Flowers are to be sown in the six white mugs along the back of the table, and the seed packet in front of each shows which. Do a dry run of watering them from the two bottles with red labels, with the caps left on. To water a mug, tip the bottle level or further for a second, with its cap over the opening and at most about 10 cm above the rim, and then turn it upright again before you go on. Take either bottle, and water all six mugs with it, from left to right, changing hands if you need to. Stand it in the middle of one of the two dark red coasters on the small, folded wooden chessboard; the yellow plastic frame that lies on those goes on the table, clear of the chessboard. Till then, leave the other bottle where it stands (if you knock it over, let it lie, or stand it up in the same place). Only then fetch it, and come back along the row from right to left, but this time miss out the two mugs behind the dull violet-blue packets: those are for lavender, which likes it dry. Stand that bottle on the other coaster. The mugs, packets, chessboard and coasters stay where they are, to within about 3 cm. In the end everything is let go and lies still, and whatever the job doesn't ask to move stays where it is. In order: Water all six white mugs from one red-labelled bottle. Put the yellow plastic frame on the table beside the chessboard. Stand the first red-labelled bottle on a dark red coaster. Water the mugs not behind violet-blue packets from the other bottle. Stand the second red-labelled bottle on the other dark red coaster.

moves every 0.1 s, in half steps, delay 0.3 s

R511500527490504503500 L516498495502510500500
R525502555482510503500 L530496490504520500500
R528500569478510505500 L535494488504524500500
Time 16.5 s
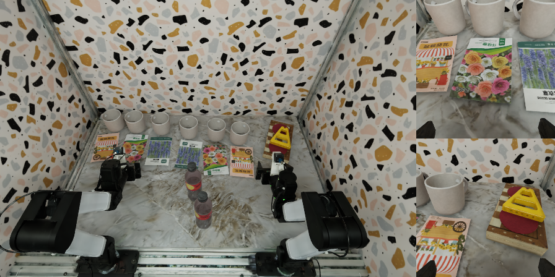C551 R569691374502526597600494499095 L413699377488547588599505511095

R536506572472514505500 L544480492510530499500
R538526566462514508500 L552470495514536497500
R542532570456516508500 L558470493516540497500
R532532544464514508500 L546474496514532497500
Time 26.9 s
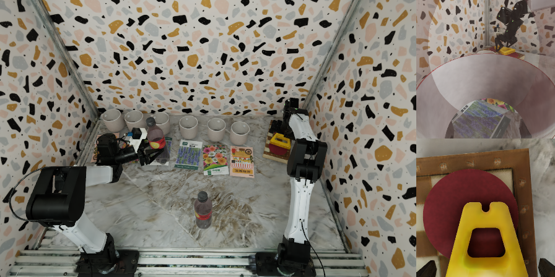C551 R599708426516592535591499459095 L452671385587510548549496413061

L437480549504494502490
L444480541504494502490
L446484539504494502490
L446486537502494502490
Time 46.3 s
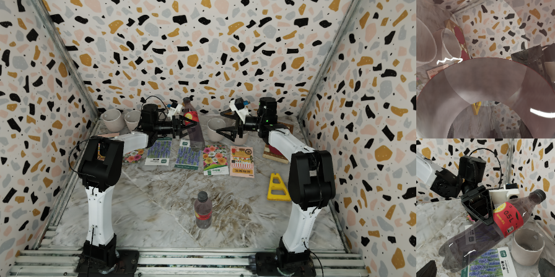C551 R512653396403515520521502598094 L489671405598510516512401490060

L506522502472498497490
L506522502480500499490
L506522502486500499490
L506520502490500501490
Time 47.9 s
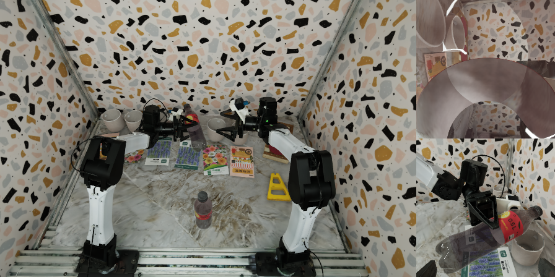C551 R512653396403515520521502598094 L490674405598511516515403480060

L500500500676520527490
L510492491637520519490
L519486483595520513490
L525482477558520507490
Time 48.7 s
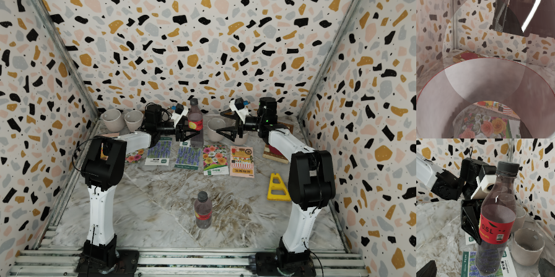C551 R512653396403515520521502598094 L493671404599512513514486402060

L513486477512514499490
L515486475512514499490
L513484477512514499490
L509486479510512499490
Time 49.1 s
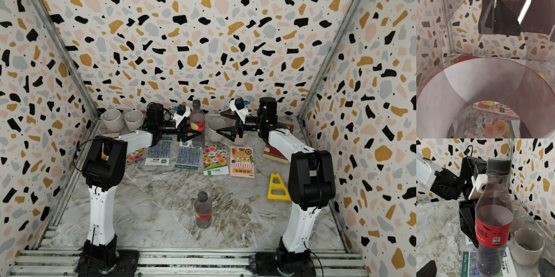C551 R512653396403515520521502598094 L495671403599512509510492401060

L503488484506510500490
L499490486504508500490
L499490488502506500490
L499490488502506498490
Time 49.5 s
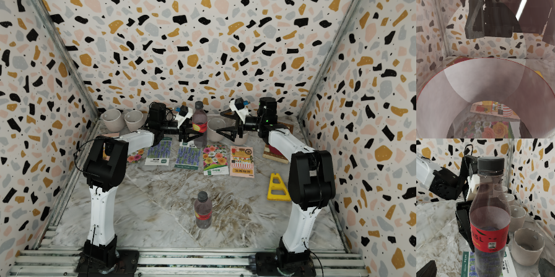C551 R512653396403515520521502598094 L497670402599512507507496400060

L499488488502506498490
L499488490504506498490
L500488492
L498490496
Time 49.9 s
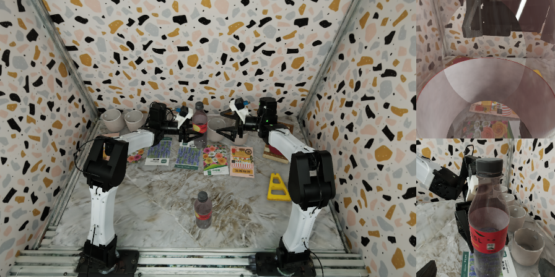C551 R512653396403515520521502598094 L497670401599512505506496400060

L498490498
L498490500
L498492500
L498492500
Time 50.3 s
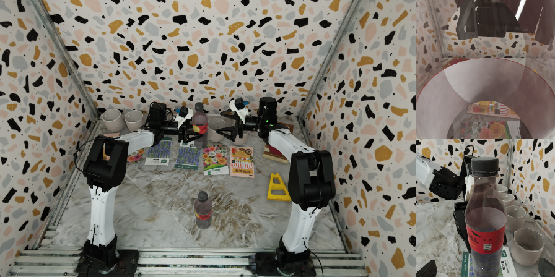C551 R512653396403515520521502598094 L497670400599511503503497400060

L498492500
L498492500
L498492500
L498492500
L498492500
L500496502
L500498502
hold
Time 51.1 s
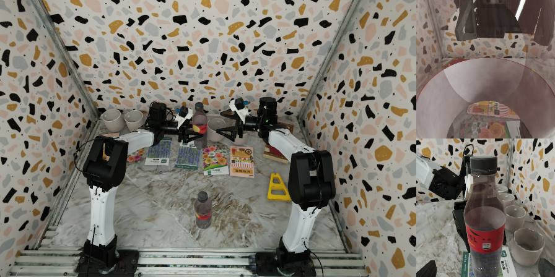C551 R512653396403515520521502598094 L497669400599511503503498400060

hold
R472504505
R443508511
R425512514
R443506515
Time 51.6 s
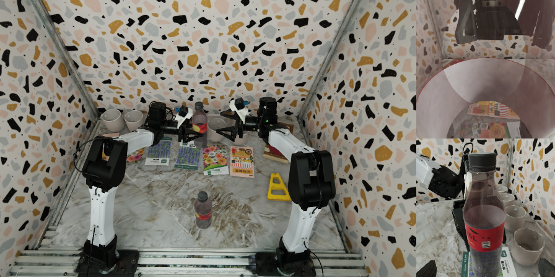C551 R512653396403515520521501598094 L497668400599511503503498400061

R459492522
R467480524506506502500
R465478526508506502500
R463482520506504502500
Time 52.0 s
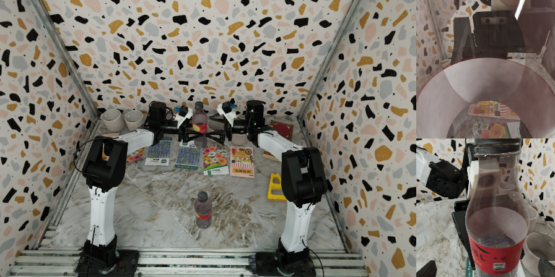C551 R501659395403517517517504598094 L497668400599511503503498400061

R469484516504504502500
R477484517504504502500 L500504500
R483480519504504504500
R483480517506504504500
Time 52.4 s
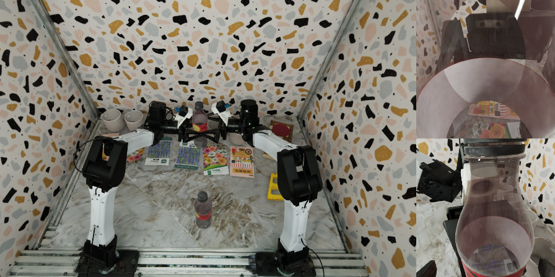C551 R495659397403517518519503598094 L497668400599511503503498400061

R481480515504502504500 L500504500
R479480513 L500504500
R485480513
R491478513504502502500
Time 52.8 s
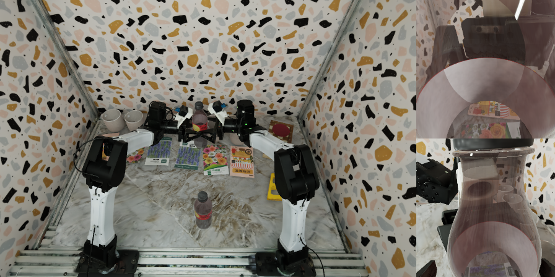C551 R493660398403517519519503598094 L497668400599511503503498400061

R497478512504504502500
R499478512506504502500
R499482510
R498480508
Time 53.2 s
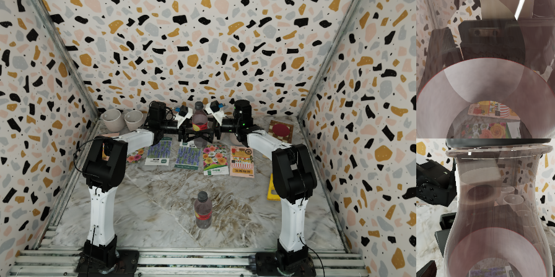C551 R491660398403517518519503598094 L497668400599511503503498400061

R498480506
R498484504
R498492502
R498496500
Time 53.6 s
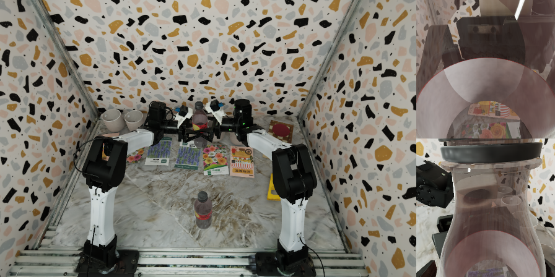C551 R491658399403516520520502598094 L497668400599511503503498400061

hold
hold
hold
hold
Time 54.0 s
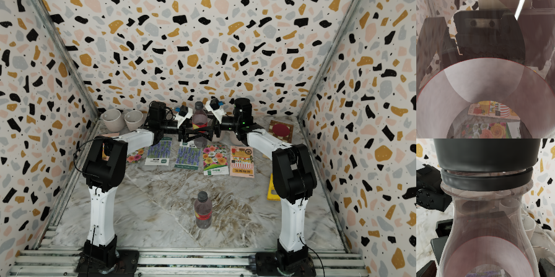C551 R491657400403516520521501598094 L497668400599511503503498400060

R502498500500500500460
R502498500500500500460
R502498500500500500462
R500500500500498500478
R500498500500498500479
R500498498500498500479
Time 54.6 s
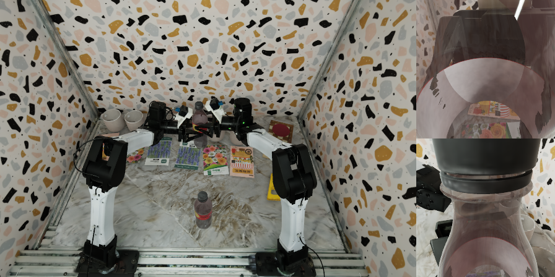C551 R491657400403516520521501598060 L497668400599511503503498400060

R500500498500498500479
R500500498 L500504500498500500527
L500504500498500500527
L500504500498500500522
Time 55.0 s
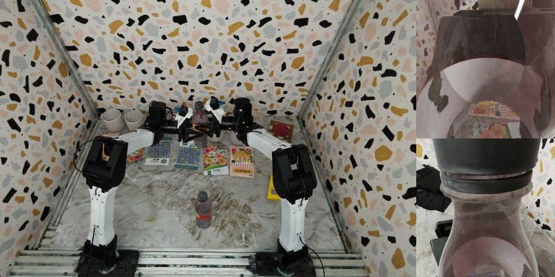C551 R491657400403516520521501598060 L497668400599511503503498400060

L500504500
hold
hold
L470500500498500500508
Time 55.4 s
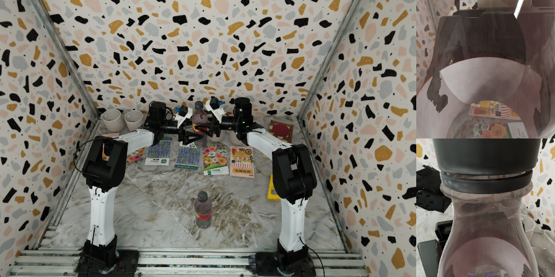C551 R491657400403516520521501598060 L497668400599511503503499400087

L440498497498500500508
L430494494
L417482480500496504500
L420472458502494506500
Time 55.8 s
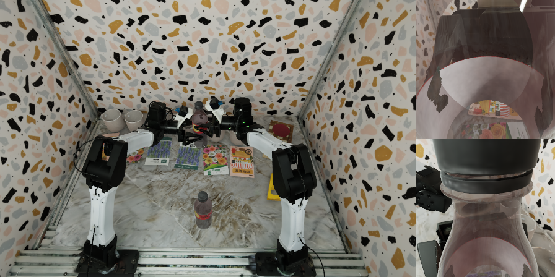C551 R491657399403516520520501598060 L495670400599511503503497400094

L435474447502496508500
R509508512494504502490 L441478439502494508500
R515516523488506503490 L444488435501492510500
R516520529484508503490 L442500433497490512500
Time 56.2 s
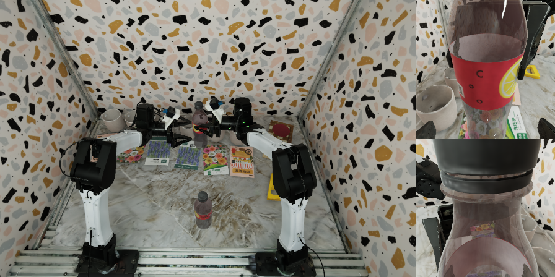C551 R491657399403516519520501598060 L482668396599514509509497400094

R526526543480510505490 L441498437499486514500
R535526552476514507490 L439496439499484516500
R533522550476514507490 L445502443497484514500
R537526556472514509490 L462504466497490510500
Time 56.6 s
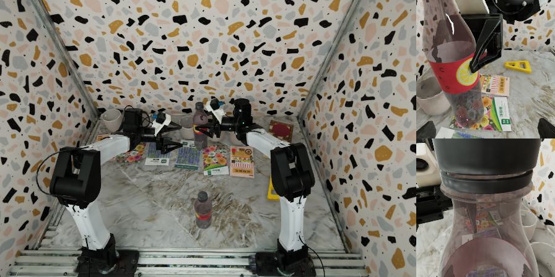C551 R492661402404517520522509597060 L474665386597519513514498401094

R537528560471516512490 L481508485496494506500
R529520549477512511490 L492512496496498504500
R520508529439516519490 L494512498
R509494512404518531490 L494510498
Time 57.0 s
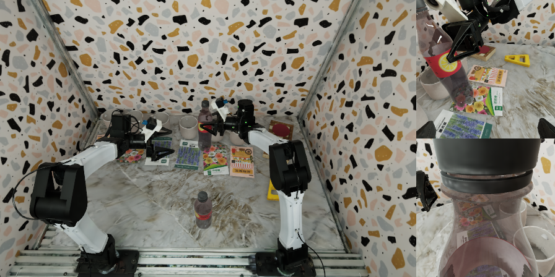C551 R497668411405517525529523593060 L468663379595523519520499402094

R500482504372522541490 L494508498
R500482504356524546490 L494508498
R500482502346524548490 L496506500
R500484504342526548490 L498502500
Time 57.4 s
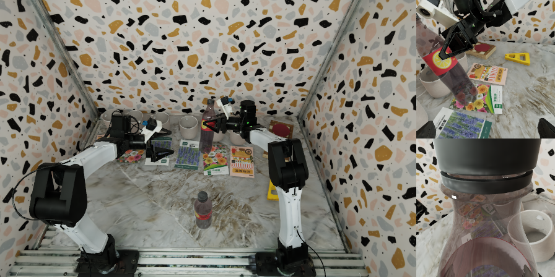C551 R500671414405518527532559574060 L468664379595524519520499402094

R500484502340526549490
R500484502340526549490
R500486502384518536490
R500484502429512524490
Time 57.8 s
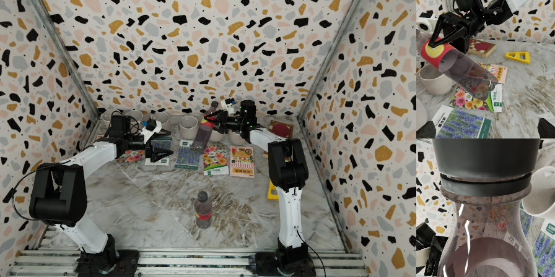C551 R500671414405517526519598507060 L467665379595525519520498402094

R500486502467506514490
R500486502484504507490
R500486502496502504490
R500486502
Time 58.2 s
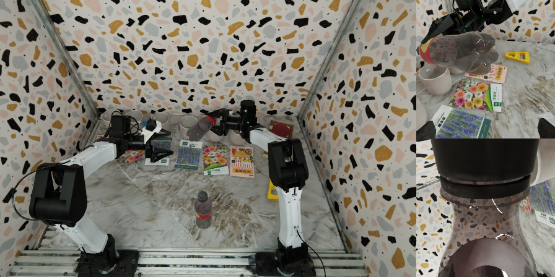C551 R500671414405517526506592461060 L467665379595525519520498402094

R500486502
R500486502
R500488502
R500490502
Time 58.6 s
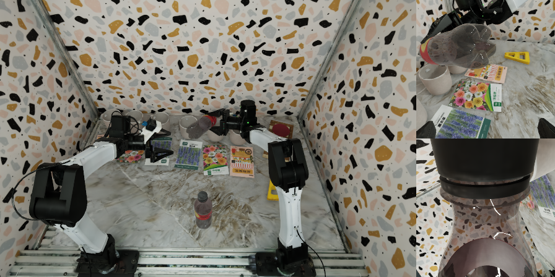C551 R500671414405516526503590456060 L467665379595525519520498402094

R500492500
R500494500
R500496500547494487490
R500496500593488473490
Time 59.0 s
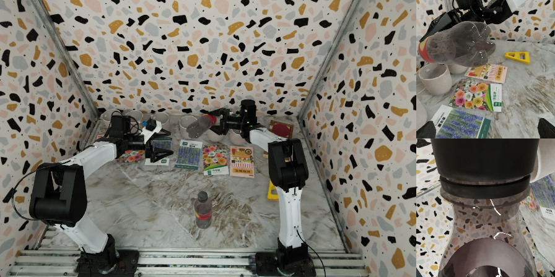C551 R500670414405515526503590457060 L467665379595525519520498402094

R500496500630482463490
R500498500650478456490
R500498500660478453490
R500498500666476451490
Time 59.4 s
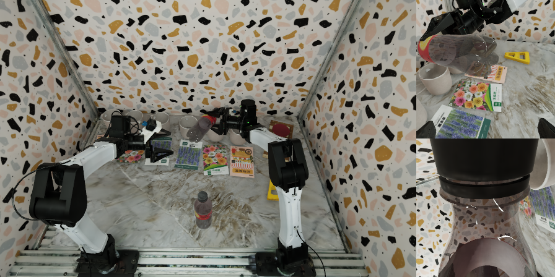C551 R500670414405515526512598486060 L467665379595525519520498402094

R500500498666476451490
R502500500668476451490
R519488477634486459490
R534476456604494466490
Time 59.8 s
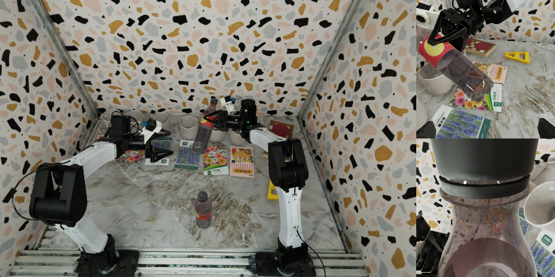C551 R500669415405516527529575559060 L467665379595525519520498402094

R534476458565500479490
R542458458555504483490
R548454457553508483490
R570478464535516486490
